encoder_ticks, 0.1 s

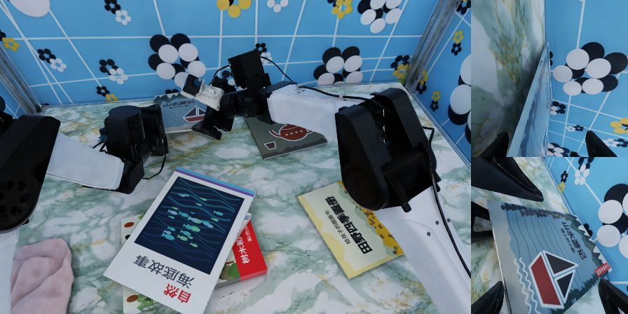R joints 26 151 126 -8 -27 -43, 584 61 76, 47 73 -49, 87 -30 39, 93. L joints -14 133 70 46 -6 -94, 580 173 57, 94 -14 -30, 30 -1 95, 74. Camera 21 3 542, 65 -2 -76, -7 -100 -3
2342,3769,3478,1956,1737,1555,93,1890,3556,2848,2569,1985,980,74

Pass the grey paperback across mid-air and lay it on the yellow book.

2327,3756,3475,1982,1764,1549,93,1890,3554,2848,2569,1985,980,32
